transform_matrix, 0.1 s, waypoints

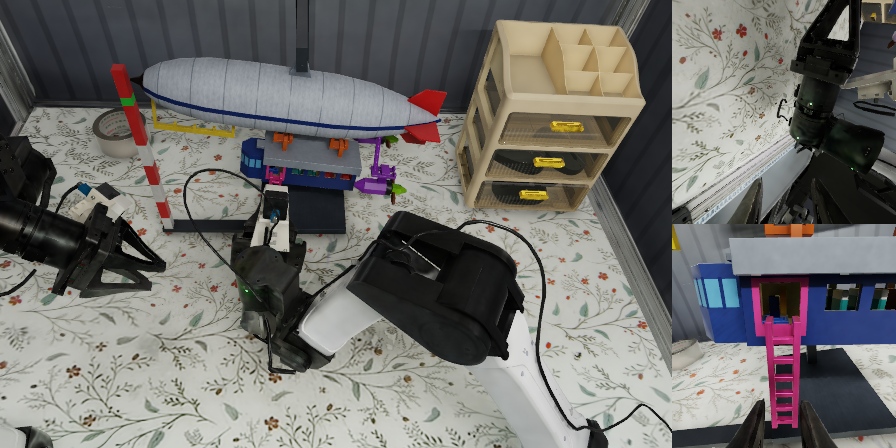R 376 52 108, 100 -1 -2, -1 -99 -15, 22. L 228 194 163, -2 -80 -60, 20 -59 78, 33. Camera -122 2 696, 63 -6 -78, -4 -100 5
right matrix: 0.018 -0.009 1.000 0.376 -0.147 -0.989 -0.006 0.052 0.989 -0.147 -0.019 0.108; gripper: 0.022
left matrix: 0.980 0.200 -0.020 0.228 0.105 -0.593 -0.798 0.194 -0.172 0.780 -0.602 0.163; gripper: 0.033

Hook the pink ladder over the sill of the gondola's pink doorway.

right matrix: 0.016 -0.023 1.000 0.376 -0.145 -0.989 -0.020 0.052 0.989 -0.144 -0.019 0.108; gripper: 0.040
left matrix: 0.980 0.197 -0.021 0.229 0.103 -0.599 -0.794 0.193 -0.169 0.776 -0.607 0.164; gripper: 0.034
